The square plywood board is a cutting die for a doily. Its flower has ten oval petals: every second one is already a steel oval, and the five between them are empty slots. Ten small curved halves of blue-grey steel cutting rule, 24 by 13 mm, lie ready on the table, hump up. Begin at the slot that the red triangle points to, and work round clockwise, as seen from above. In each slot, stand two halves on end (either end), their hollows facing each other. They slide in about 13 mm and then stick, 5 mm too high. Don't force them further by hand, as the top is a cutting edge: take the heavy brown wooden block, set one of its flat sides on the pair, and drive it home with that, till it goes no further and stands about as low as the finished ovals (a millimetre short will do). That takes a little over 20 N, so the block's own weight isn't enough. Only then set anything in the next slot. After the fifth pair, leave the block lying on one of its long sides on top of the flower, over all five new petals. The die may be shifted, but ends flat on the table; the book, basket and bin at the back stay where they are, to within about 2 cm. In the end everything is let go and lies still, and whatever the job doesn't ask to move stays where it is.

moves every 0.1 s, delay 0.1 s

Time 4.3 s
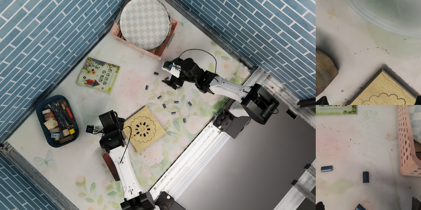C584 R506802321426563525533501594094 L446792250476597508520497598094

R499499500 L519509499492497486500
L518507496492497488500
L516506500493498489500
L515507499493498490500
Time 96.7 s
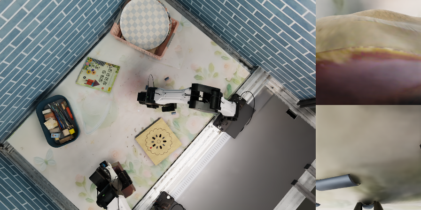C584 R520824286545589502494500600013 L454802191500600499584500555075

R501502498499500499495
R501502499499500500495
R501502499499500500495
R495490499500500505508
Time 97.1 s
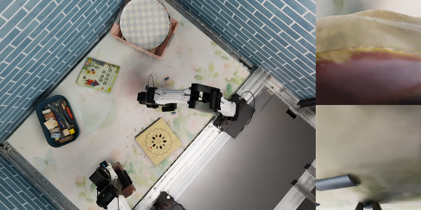C584 R520824286545589502494500600011 L454802191500600499584500555075

R490477500501500511500
R490477500501500511500
R490478501501500510500
R491481502502499508500
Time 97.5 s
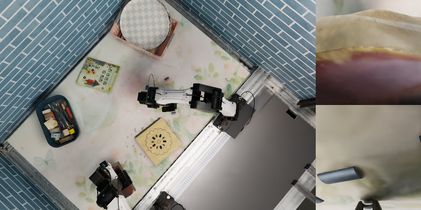C584 R519822285543590501495501600012 L454802191500600499584500555075

R494485503502499506500
R494486503502499506500
R494486503502499506500
R495487503502499505500
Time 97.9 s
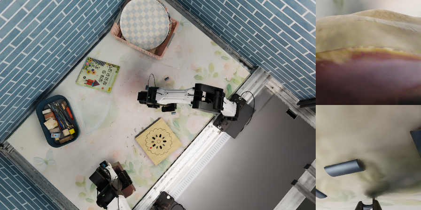C584 R518821285540591501495501600012 L454802191500600499584500555075

R496491503502499503500
R499496502
hold
hold
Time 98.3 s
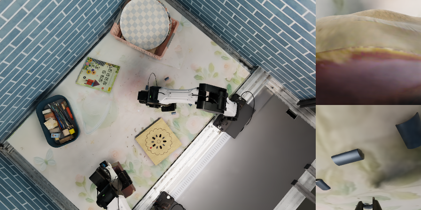C584 R517818285537593502495500600012 L454802191500600499584500555075

hold
R499493501499501506500
R498487500497502513500
R498483499495502521500
R495481498493502525500
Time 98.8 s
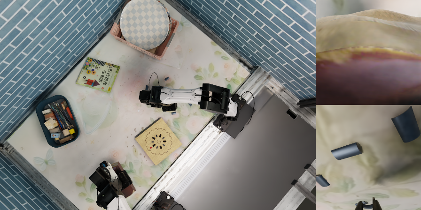C584 R518816286531595502495500600012 L454802191500600499584500555075

R490485495492500528500
R486488491491499528500
R483492487491496528500
R479492485491494529500
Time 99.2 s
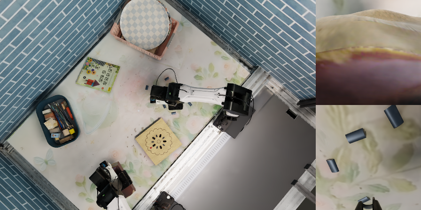C584 R519809285507600496495504600012 L454802191500600499584500555075

R476494482491492529500
R475494480491491529500
R473496478490489529500
R472496476490487529500
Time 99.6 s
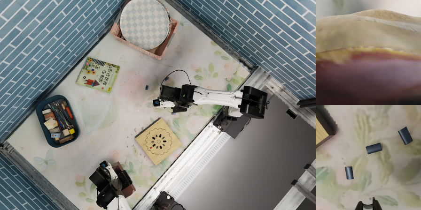C584 R517807280483598489487509599012 L454802191500600499584500555075

R471496474490485529500
R469494473491484530500
R469493472491483530500
R469491471491482530500
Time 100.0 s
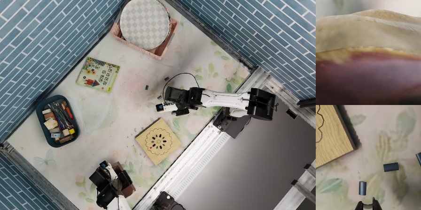C584 R513808274465591479474512596012 L454802191500600499584500555075

R469489470491481530500
R469488469492480530500
R470487468492479530500
R471486467492478530500
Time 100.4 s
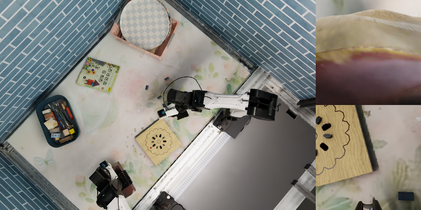C584 R509809267451580466457511589012 L454802191500600499584500555075

R472486467492477529500
R474489467492477528500
R477489466493476528500
R479488466493476528500
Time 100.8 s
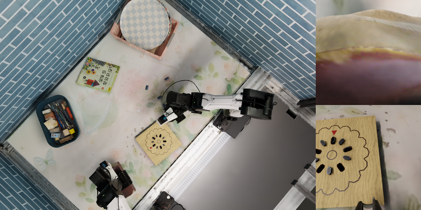C584 R503808259443566452439505579012 L454802191500600499584500555075

R480490467494479522500
R482493471495484515500
R485495474496487510500
R485494479496490508500
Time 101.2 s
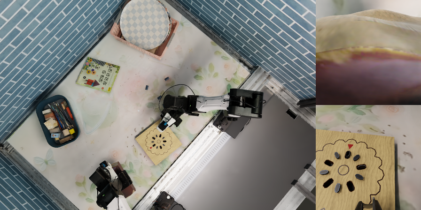C584 R500810251444557440426499568012 L454802191500600499584500555075

R485493483496492507500
R488495485497493506500
R489496486497494505500
R490496486497494504500
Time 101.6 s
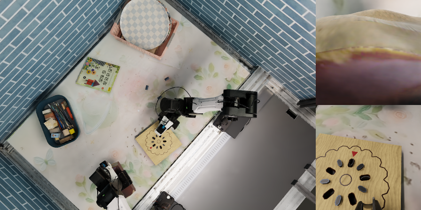C584 R498810247447556436423499564012 L454802191500600499584500555075

R490497486497494504500
R491497488497494504500
R493497490497495504500
R494496492497496504500
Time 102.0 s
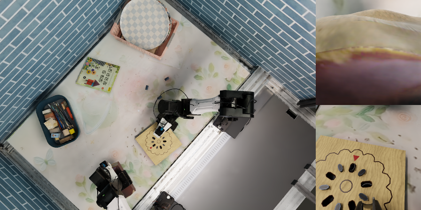C584 R496811245448556435421499562012 L454802191500600499584500555075

R495495493497496504500
R495494493497496504500
R495495493496496504500
R496495494497497504500
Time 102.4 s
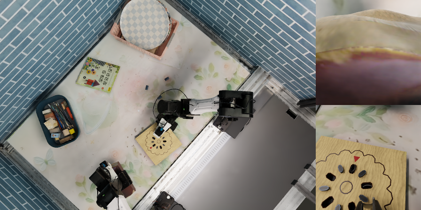C584 R496811245449555434420499561012 L454802191500600499584500555075

R497496496498498503500
R498497497
R499498499
hold
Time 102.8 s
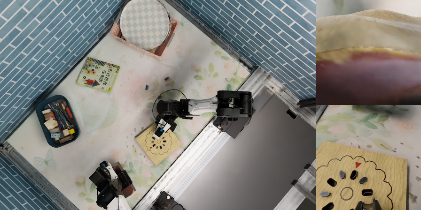C584 R495809243449552431419497558012 L454802191500600499584500555075

hold
hold
R498505498500500498500
R496508495500499497500
R494510493500498497500
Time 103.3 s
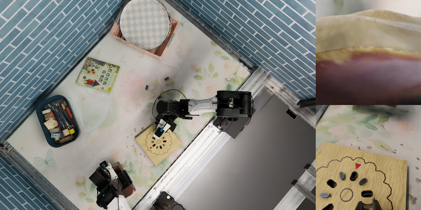C584 R494810243449552431419498558012 L454802191500600499584500555075

R496508495500499497500
R498506497
R500506499500500498500
R499505498
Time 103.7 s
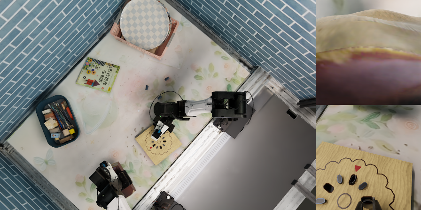C584 R493812241452553430417499556012 L454802191500600499584500555075

R498505497
R497502497
R497502497500500499500
R497502498
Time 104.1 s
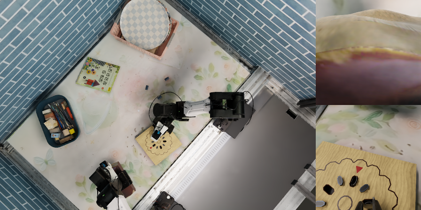C584 R493813240453553429417500556012 L454802191500600499584500555075

R497503498500500498500
R499504498
R500503499
R501502500
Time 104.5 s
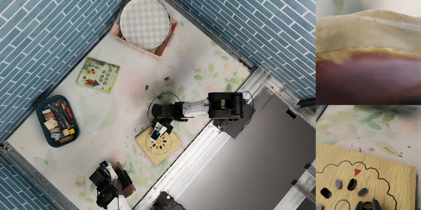C584 R492813239453553429416500555012 L454802191500600499584500555075

R501502500
R501502500
R501502500
R501502500
R501502500
R501502500
R501502500
hold
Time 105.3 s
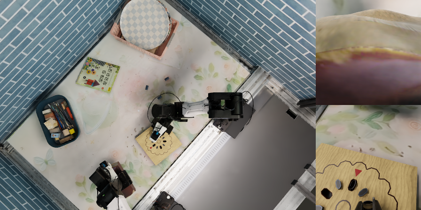C584 R492813239454553429417501555012 L454802191500600499584500555075

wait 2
R499501501
R499500502
R499502502
R499503502
R499504502501501500500
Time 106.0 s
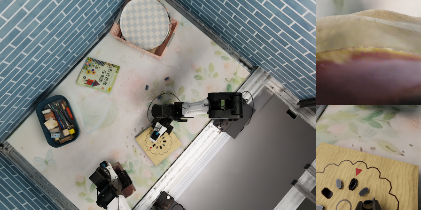C584 R492814239454554429417502555012 L454802191500600499584500555074

R500504502501500499500
R500504502
R500505501
R500503501
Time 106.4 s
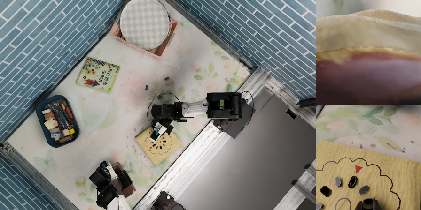C584 R492815239455555429417503556012 L454802191500600499584500555074

hold
hold
hold
R499500501500500501514
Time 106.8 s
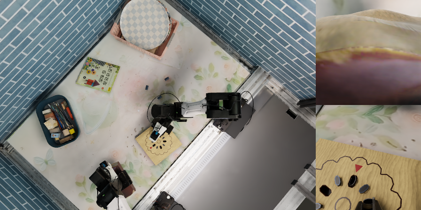C584 R492816239455555429417504556012 L454802191500600499584500555074

R499500501500500501512
R499500501500500501507
hold
hold
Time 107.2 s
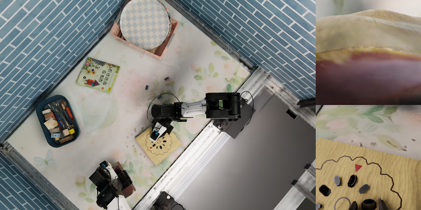C584 R492816239455555429417503556024 L454802191500600499584500555074

hold
R502496504500501501500
R505493506500502501500
R507488509500503503500
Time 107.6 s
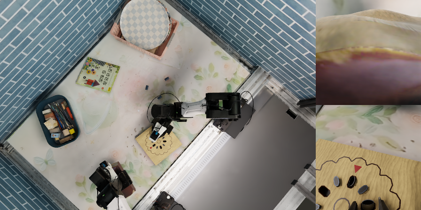C584 R492816239455555429417503556024 L454802191500600499584500555074

R509481512500504504500
R504481511500503505500
R501485507500502504500
R501493504
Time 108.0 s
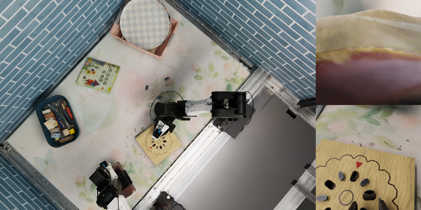C584 R494813241452553431418501558024 L454802191500600499584500555074

R502496502
R502496502
R502496502
R502496502
R502496502
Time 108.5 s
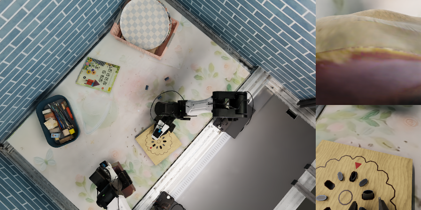C584 R494812242451553431418500558024 L454802191500600499584500555074

R501498501
hold
R502501499
R501501499
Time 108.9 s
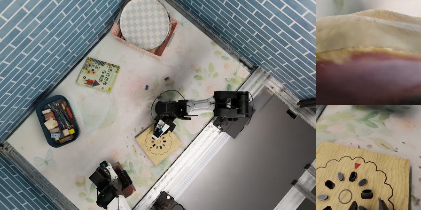C584 R494811242450553431419500558024 L454802191500600499584500555074

hold
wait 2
R501497509500501502500 L509500512
R503495518501502503500 L518500523501500499490
R503495516500502503500 L517500522
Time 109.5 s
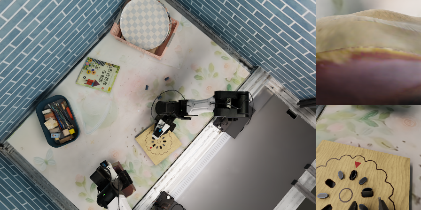C584 R494811244450553432419499559024 L455802192500600499584501554074

R505495522500503503500 L519499526502498499490
R507497527500503503500 L519498529503496500490
R508498535500504503500 L521497534503495501490
R508498539500505503500 L524496540504496500490
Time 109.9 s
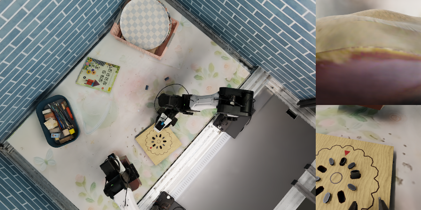C584 R495810253444552435423497564024 L463803199501600498586500551074

R509498537500505503500 L523495542504494500490
R511498536500504503500 L522495541504494500490
R511499536500504503500 L523495541504494500490
R511498537500505504500 L525495540504494499490
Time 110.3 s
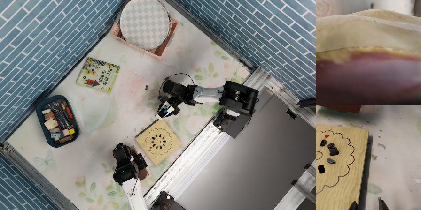C584 R497810267437551442430494571024 L471803211501600499587500550074

R511499535500505504500 L525495539504494499490
R511499535500505504500 L526495539504494499490
R510499536499504504500 L526495540504494499490
R509499536499504504500 L526495539504494499490
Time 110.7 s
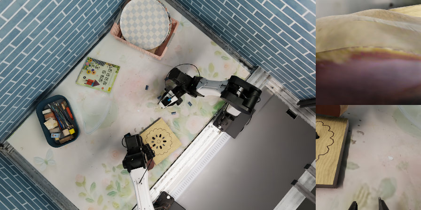C584 R500810281430550449437491577024 L480803222501600500586500551074

R507510533497504501500 L525495538504495499490
R505521530494504498500 L524494537504495499490
R503524522493502496500 L519494530504495499490
R502516511494500497500 L516494525504496499490
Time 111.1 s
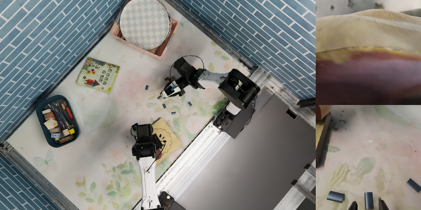C584 R503813293426549454444492582024 L488804233501600501586499551074

R499504503497499500500 L514493521503496499490
R498499498498498501500 L509496515502496499490
R498499498 L505498511501497499490
R498500499 L501500506500497499490
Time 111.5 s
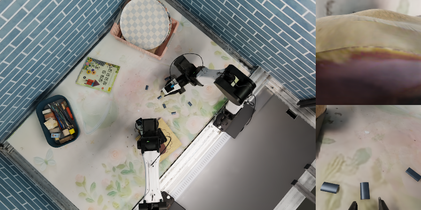C584 R503816295426549454444495583024 L493804238502600502585497553074

R498500499 L500501505
R499500499 L500501505500498499490
L500504505499498499490
R500502499 L500507504498498499490
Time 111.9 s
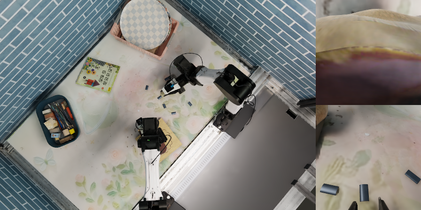C584 R503815295426548452443495582024 L493805238502600501585498553074

L500511502497498499490
L500522493493498499490
L501532486489498499490
L501542479485498499490
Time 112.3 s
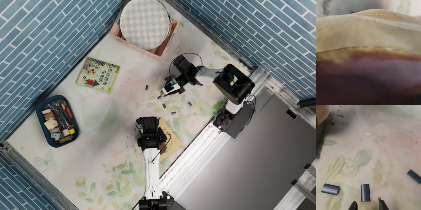C584 R503816295427548452443496582024 L493805239502600499585498553074

L502552472480498499490
L502561464476498498490
L503568456473498498490
L503565455474498498490
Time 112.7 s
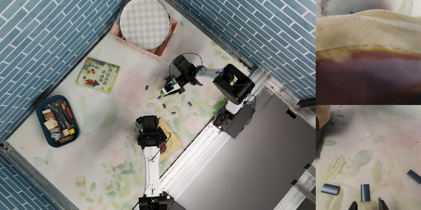C584 R503816295427548452443496582024 L493807239502600498585499553075

L503563456475498498490
L502563457475498498490
L503563457475498498490
L503563457475498498490
L503562457476499498490
L503562457476498498490
L503562457475499498490
L503563457475499498490
L503563457475498498490
L503562457475498498490
L503562457476498498490
L503562457476499498490
L500500500500500500490
L500500500
L500504498
L500504498
L500516493496499499490
L500528488493498499490
L501536482489498498490
L502544475485498498490
L503550470482499498490
L503556465480499498490
L503560461478499498490
L502560461478499498490
L502563459476499498490
L503563459476499498490
L503563459476499498490
L503563459476499498490
L503563459476499498490
L503562459476499498490
L502562459477499498490
L502562459477499498490
L503563459476499498490
L503563459476499498490
L503563459476499498490
L503562459477499498490
L503562459476499498490
L503563459476499498490
L500500500500500500490
hold
L500501501
L499501502
R492507493499496499500 L499498503501499500490
R486513487498493498500 L499495503503498499490
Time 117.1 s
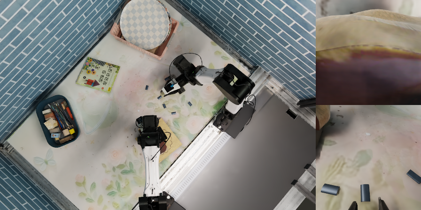C584 R503816295427548452443496582024 L493807239502600497585499553074

R487513487498494498500 L499495503504498499490
R493512490498496497500 L499489503505498500490
R499509496498499498500 L500483503507499500490
R500509499498500498500 L500483502507499500490
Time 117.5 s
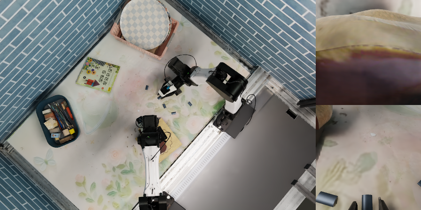C584 R499819292430548447439498579024 L493807239502600498585499553074

R501510499498500497500 L500484502507498500490
R501509499498500497500 L500484501506498500490
R500507499498500498500 L500484500505498500490
R501506499 L500484500505498500490
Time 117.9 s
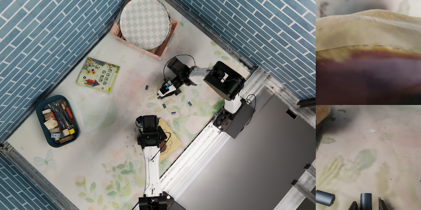C584 R499822292431549446439500579024 L493807240502600499584498553074

R501504498 L500484500505498500490
R502504498499500498495 L500485500505499500490
R502504498499500498495 L500489500504499500490
R502504498499500498495 L500496500
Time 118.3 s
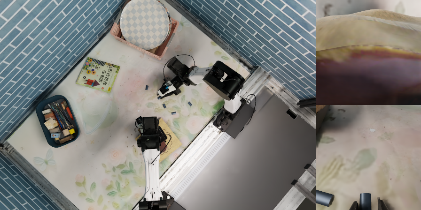C584 R499822292431549446438500579021 L493803240502600503584496554074

R502504498499500498495
R502504499499500498495 L500504500
R501504499499500498495 L500503501
R502504500500500498495 L500502501
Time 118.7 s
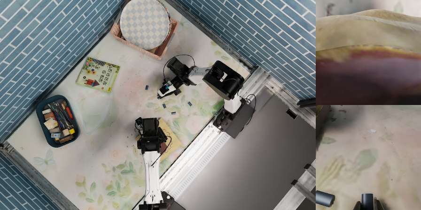C584 R499822292431548445438501579014 L493802240502600504584496555074

R502503500500500498495 L500502501
R502503500501501498495 L500502501
R501503500501501498495 L500502501
R501503500501501499495 L499502501
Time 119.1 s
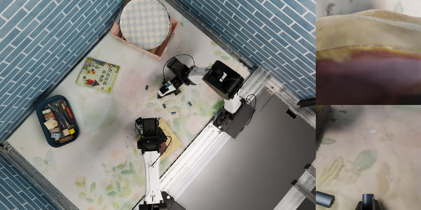C584 R499822292432548445438502578011 L493802240502600504584496555074

R501498500502501500508 L499502501
R501494500502500501500 L500502501
R502491499502500502500 L500502501
R502488500503500503500 L500502501
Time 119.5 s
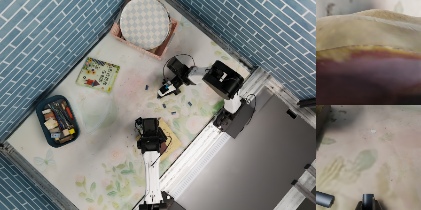C584 R499822292432548445438501578012 L493802240502600504584496555074

R501486500504501503500 L500502501
R500483500503500504500 L500502501
R499480500503500505500 L500502501
R498481499501499506500 L500502501
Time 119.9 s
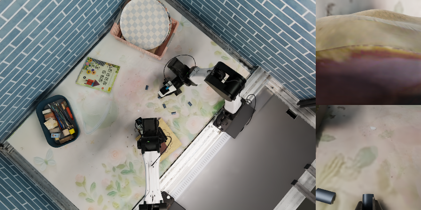C584 R500822292432551448439500579012 L493802239502600504584496555074

R498482498501498506500
R498484497500498506500
R498484497500498506500
R497484498500498506500
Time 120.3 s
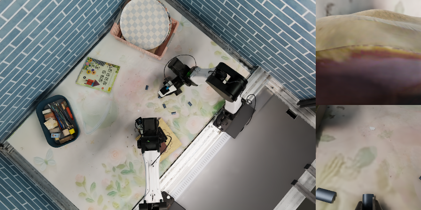C584 R500821292432552449440499580012 L493803240502600504584496555074

R497484498500498506500
R497485498500498506500
R498489497499498505500
R499494497498498503500
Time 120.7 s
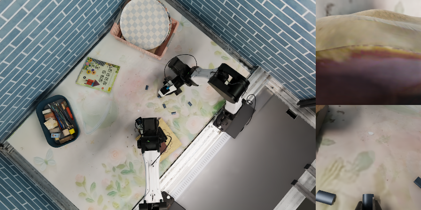C584 R499818293430550449439496579012 L493803240502600504584496555074

R500497498
hold
hold
hold
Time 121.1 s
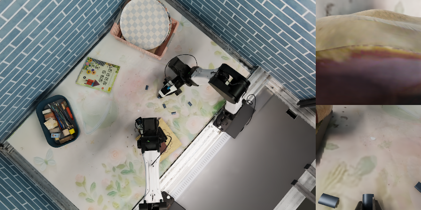C584 R499817292430548447438496579012 L493803240502600504584496555074

hold
hold
R500494501499503496500 L490499489499500500490
R500486501497506493500 L481499477
R499484502497507492500 L479499473
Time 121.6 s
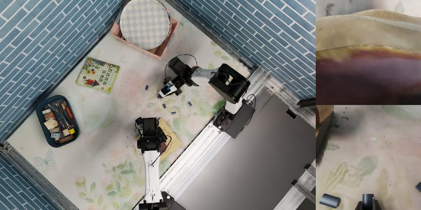C584 R500816291430548447438497579012 L492803239502600504584496555074

R498482500497509489500 L474496465499501501490
R498484499495510485500 L474490463500502501490
R499486498495511483500 L477487466501503501490
R499487496494511481500 L476488465501503501490
